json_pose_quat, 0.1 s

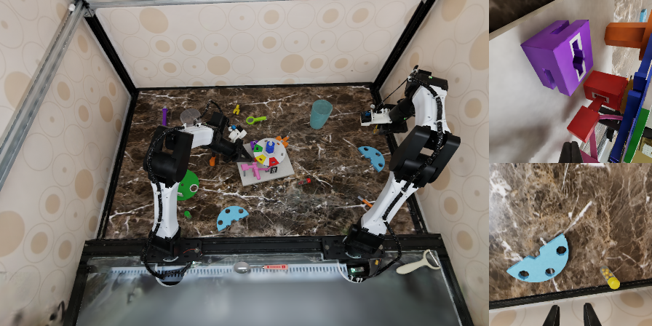R 391 -448 142, 13 10 -99, 99 -6 12, 22. L 339 35 38, -15 -80 -58, -10 -57 81, 0. Camera -150 43 923, 47 1 -88, -2 -100 -2
{"right": {"position": [0.391, -0.448, 0.142], "rotation": [0.008, 0.724, 0.686, 0.079], "gripper": 0.022}, "left": {"position": [0.339, 0.035, 0.038], "rotation": [0.455, 0.886, -0.080, -0.042], "gripper": 0.000}}

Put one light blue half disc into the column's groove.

{"right": {"position": [0.393, -0.451, 0.114], "rotation": [-0.017, 0.719, 0.692, 0.067], "gripper": 0.017}, "left": {"position": [0.337, 0.034, 0.037], "rotation": [0.458, 0.884, -0.080, -0.047]}}
